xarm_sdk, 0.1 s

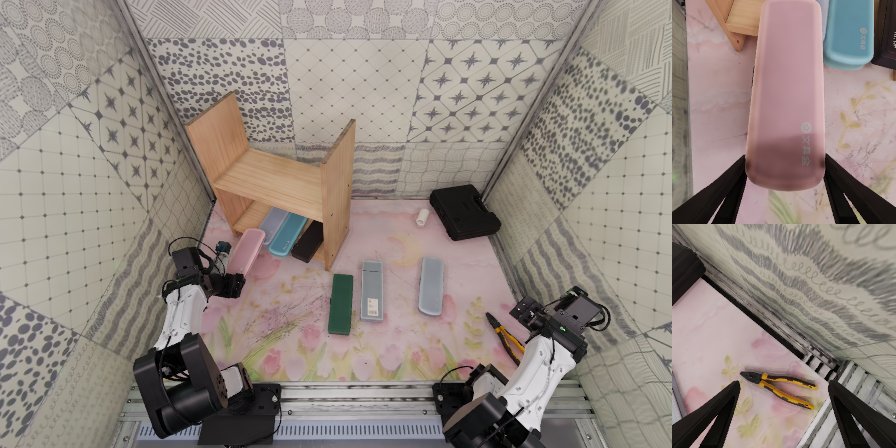R 152 -485 152, 41 -50 -76, -77 -64 0, 92. L 297 377 113, 58 -12 -81, -20 -98 1, 75. Camera -122 63 898, 63 -1 -78, 0 -100 1
right.set_servo_cartesian([151.7, -484.7, 151.8, 179.8, -40.5, -50.0])
right.set_gripper_position(850)
left.set_servo_cartesian([296.6, 377.4, 112.6, 179.4, -36.0, -11.0])
left.set_gripper_position(691)

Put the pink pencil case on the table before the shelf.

right.set_servo_cartesian([151.7, -484.7, 151.8, 179.8, -40.4, -50.0])
left.set_servo_cartesian([218.7, 353.1, 91.6, 178.9, -36.2, -3.7])
left.set_gripper_position(537)
